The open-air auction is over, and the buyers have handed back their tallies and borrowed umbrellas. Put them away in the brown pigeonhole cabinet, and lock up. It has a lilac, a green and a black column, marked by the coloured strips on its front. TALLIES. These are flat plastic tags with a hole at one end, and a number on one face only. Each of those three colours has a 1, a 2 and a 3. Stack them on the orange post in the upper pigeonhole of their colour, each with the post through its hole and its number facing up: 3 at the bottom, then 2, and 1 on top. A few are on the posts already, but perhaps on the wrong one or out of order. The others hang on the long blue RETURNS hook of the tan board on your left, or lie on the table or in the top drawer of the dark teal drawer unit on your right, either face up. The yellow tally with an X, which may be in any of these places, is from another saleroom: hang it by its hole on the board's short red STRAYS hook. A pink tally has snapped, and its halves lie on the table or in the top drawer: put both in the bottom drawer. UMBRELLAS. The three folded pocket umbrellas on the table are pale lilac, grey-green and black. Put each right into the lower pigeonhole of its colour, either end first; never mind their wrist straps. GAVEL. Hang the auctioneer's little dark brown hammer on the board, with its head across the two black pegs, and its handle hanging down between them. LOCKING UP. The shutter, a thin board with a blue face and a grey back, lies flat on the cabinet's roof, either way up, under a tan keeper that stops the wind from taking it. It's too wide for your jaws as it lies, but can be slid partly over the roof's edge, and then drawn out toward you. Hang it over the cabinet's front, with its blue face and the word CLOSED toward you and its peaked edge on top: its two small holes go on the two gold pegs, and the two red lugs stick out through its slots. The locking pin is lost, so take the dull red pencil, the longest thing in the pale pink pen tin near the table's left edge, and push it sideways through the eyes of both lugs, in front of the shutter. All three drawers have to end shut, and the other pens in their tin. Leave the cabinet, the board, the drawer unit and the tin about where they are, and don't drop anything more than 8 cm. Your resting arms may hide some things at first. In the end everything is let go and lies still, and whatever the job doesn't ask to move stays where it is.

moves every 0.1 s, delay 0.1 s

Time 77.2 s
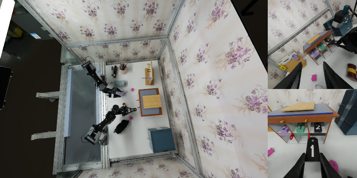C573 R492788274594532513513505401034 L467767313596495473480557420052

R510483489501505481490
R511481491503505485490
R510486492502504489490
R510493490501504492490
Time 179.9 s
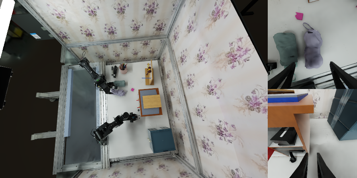C573 R515795253593537506505503400020 L442791331545589492483500401087

R499484468496495507500 L495509500501502503500
R498487467496494508506 L496508500501502503500
R497488468496494509506 L497505500
R497488469496494509500 L498503500
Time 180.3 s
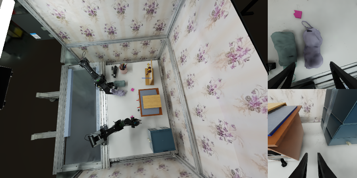C573 R519786241592539506505502400025 L441793331543590491481500402087

R498487470497494509500
R500483472498494508500
R502479472498494506500
R502477473499493506505
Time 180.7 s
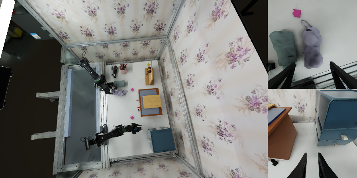C573 R520781227590544504505501400025 L441793331543590491481499402087

R501477474499493506505
R501477475499492506500
R500477476499492506500
R499477475500493506500
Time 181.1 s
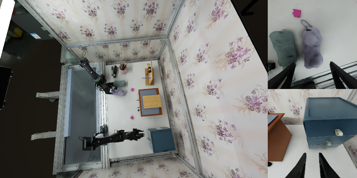C573 R524773215589546505506500400029 L441793331543590491481499402087

R499477475500493506500
R499477477500493506506
R499479481500493505506
R498484486500493505500
